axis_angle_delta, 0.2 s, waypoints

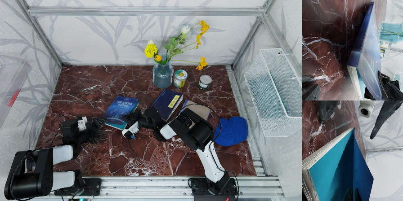R 325 116 69, 33 92 -23, 27 14 95, 2. L 280 222 56, 65 -59 -48, 39 -29 88, 88. Camera -92 -20 921, 52 0 -85, 0 -100 0

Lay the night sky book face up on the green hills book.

right position: 0.5 -0.1 1.0; rotation: 0.95 0.28 -0.15 7.1; gripper: 0.0
left position: 3.6 -1.7 0.3; rotation: -0.14 -0.92 0.37 3.7; gripper: 8.3
